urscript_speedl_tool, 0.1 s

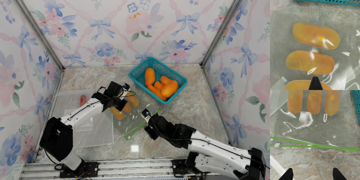R 73 762 280, -38 76 53, 72 -11 68, 55. L -81 803 437, 33 85 42, 79 0 -62, 0. Camera 918, -1 84 55, 100 1 0

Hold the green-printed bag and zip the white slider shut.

speedl(in_tool([-0.002, 0.074, -0.045, -0.03, 0.08, 0.12]), a=5) # right
rq_move(90) # right
speedl(in_tool([-0.038, -0.008, -0.137, 0.03, 0.20, -0.06]), a=5) # left
rq_move(222) # left
